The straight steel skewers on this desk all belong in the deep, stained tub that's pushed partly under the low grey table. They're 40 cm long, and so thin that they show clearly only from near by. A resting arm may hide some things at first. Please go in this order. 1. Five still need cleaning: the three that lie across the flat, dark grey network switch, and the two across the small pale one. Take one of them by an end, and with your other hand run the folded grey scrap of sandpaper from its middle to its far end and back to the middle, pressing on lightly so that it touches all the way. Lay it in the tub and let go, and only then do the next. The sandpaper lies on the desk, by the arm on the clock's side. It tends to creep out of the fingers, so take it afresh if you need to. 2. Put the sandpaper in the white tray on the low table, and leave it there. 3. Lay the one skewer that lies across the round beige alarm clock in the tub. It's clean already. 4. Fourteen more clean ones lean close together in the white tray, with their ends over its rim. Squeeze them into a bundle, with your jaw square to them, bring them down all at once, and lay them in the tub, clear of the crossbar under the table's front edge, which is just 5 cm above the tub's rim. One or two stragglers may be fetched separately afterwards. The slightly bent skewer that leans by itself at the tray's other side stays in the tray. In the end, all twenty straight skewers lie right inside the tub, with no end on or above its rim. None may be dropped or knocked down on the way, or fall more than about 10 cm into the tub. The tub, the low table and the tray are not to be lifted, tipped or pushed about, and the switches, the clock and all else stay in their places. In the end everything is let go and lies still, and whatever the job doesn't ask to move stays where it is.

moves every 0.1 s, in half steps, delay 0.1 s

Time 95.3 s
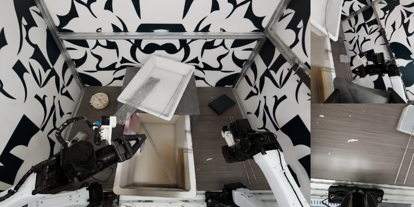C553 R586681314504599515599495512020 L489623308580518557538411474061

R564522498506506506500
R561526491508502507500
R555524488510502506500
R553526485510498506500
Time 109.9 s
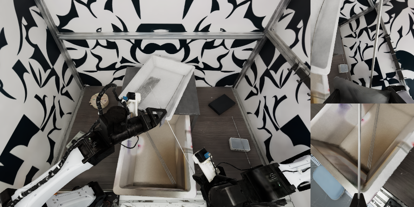C553 R536654287451577541578518560002 L505623337580520557539411475061

R503506495501494494499 L470456556
R505504496500494496499 L474462549
R504504498502496497499 L474462549506500501500
R504502500 L474466549
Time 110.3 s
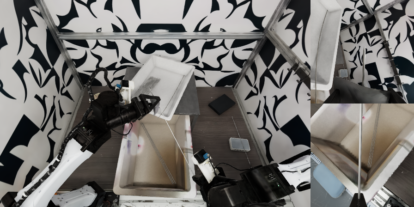C553 R536655286451578539577518561002 L500618344581519556539411475061

R503502502 L473464554
R504500505 L475466550
R504500505 L485480533
R504500505 L490484524
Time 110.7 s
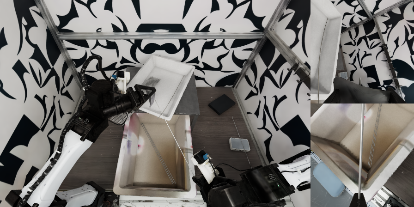C553 R536655286451578539577517562002 L496613351580519556538411475061

R504500505 L497492512
R504500505 L500496507
R504500505 L507504495
R504500505 L514510485
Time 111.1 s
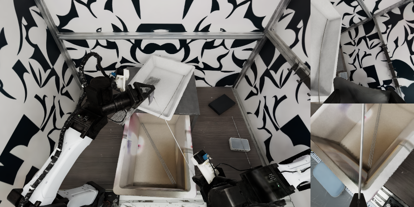C553 R536655286451578539577517562002 L496613351581519556538411475061

R504500505 L522522466
L533530452
R495494504 L541536441
R494492503501502505498 L545536438
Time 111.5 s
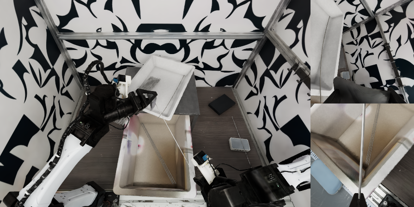C553 R538656285453580538576514563002 L499617344580520557541412474061

R493492505500502507498 L535528460
R493492505500504507498 L535528460
R494492503500504507498 L539532458
R492492502500504507498 L537534457
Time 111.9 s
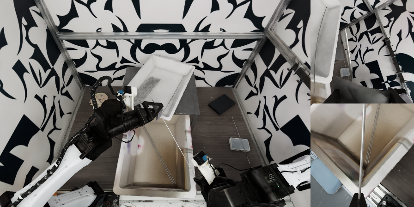C553 R538656286453580538576514564002 L505622335580519557541413473061

R492492502500504507498 L538538455
R492492502500504507498 L538538455
R492492502500504507498 L536536458
R492492502499504506498 L536536458
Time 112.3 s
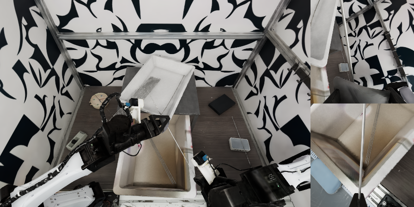C553 R538656286453580538576514564002 L511628325581519556540413471061

R492492502499504506498 L532536465497496498500
R492494502499504506498 L533538464
R495494501499504506498 L528536468
R495494501499504506498 L524532475
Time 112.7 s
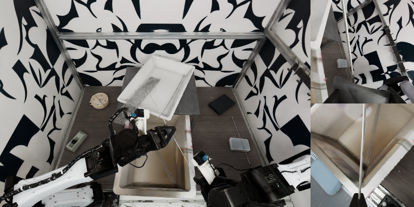C553 R537656286453579539576514564002 L515631319581518556539413471061

R495496501 L522532478
R497496501 L519530483
L520530486
L518530489
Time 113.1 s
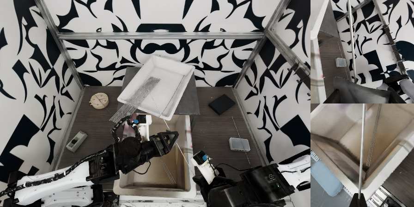C553 R537655286452578539576515564002 L517633316580517557539412472061

L518530489
L519530488
L520532486
L519530488
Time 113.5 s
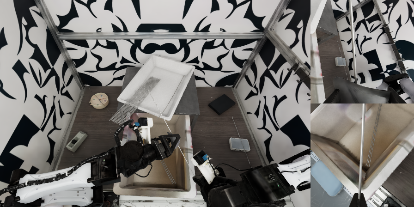C553 R537655286452578539576515563002 L518634314580517557538412472061

L514528492
L511526497
L510524499
L510524499
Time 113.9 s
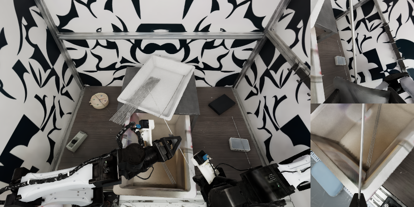C553 R537655286452578539576516563002 L519634313580516557538412472061

L510522499
L510524499
L507522500
L505520499
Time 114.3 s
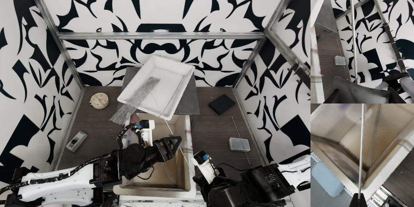C553 R537655286452578539577516562002 L519635313580516557538412472061

L503514499
L500512500
L500510500
L500510500
